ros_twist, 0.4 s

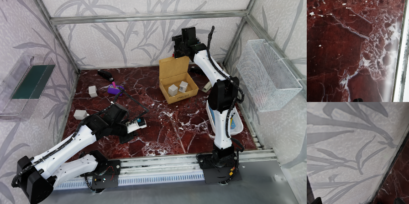R 598 -132 290, 84 26 -47, -45 -14 -88, 70. L 122 112 131, 11 -56 -82, -98 -20 0, 0. Camera -199 32 872, 57 -2 -82, -6 -100 -2

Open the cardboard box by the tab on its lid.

right_twist: {linear: {x: -0.129, y: -0.036, z: 0.010}, angular: {x: -0.10, y: 0.00, z: 0.06}}
right_gripper: {position: 0.069}
left_twist: {linear: {x: 0.000, y: 0.000, z: 0.000}, angular: {x: 0.00, y: 0.00, z: 0.00}}
left_gripper: {position: 0.000}
